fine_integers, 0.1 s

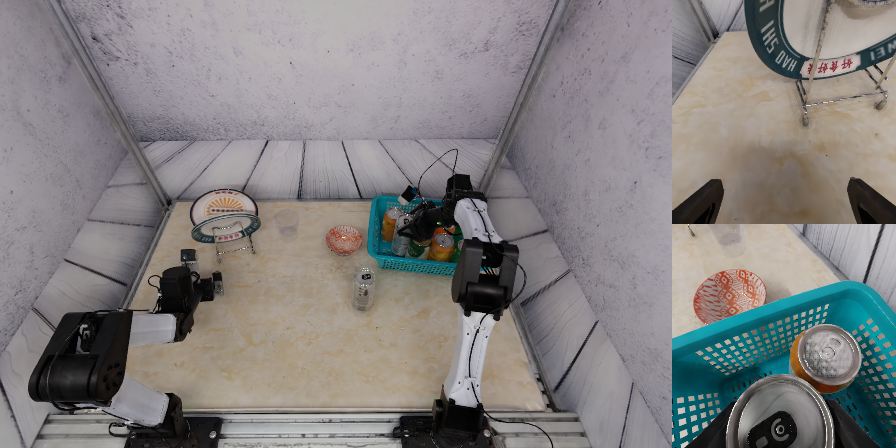R 520 -270 132, 37 65 -66, 86 -51 -2, 57. L 384 329 70, 86 12 -50, 11 -99 -6, 88. Camera -140 -64 884, 66 0 -75, 0 -100 -1
51978,-27047,13244,-22033,-12428,-9780,5742,38353,32942,7014,-26250,-932,-15153,8820

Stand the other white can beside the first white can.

52278,-26609,21382,-21556,-12684,-10794,1651,38357,32948,7022,-26246,-930,-15154,8820
